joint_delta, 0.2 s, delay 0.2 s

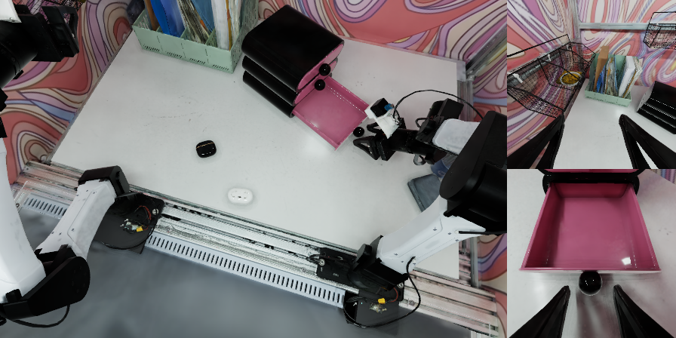R joints -12 106 54 -22 -46 -68, 362 -261 30, 35 66 -67, 88 -47 1, 56. L joints 26 35 68 -50 11 3, 198 362 387, 93 23 -27, 24 -97 0, 72. Camera -96 -66 696, 38 10 -92, 28 -96 0

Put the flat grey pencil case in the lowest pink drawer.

R496456527421484497501
